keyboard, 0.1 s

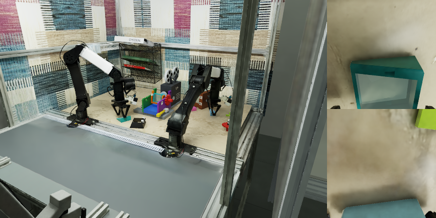R 313 556 1347, -4 100 -6, 1 -6 -100, 92. L -250 541 1255, 7 99 -13, 59 -15 -79, 77. Camera 576, 0 37 93, 100 0 0

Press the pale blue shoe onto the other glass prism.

R> a1 f5 s1 L> f2
